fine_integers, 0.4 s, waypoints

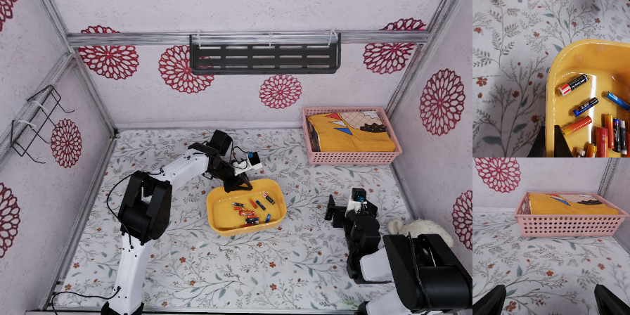R 354 -318 101, 97 -9 -23, -8 -100 4, 88. L 420 -10 77, -2 -69 -73, -97 -16 18, 5. Camera -105 1 882, 63 3 -78, 2 -100 -3
35387,-31836,10136,23985,-669,19014,8760,41972,-1001,7727,19408,-15266,5852,475

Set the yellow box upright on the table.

35392,-31837,10150,23980,-670,19019,8760,42070,-1254,4255,19862,-15559,5567,0
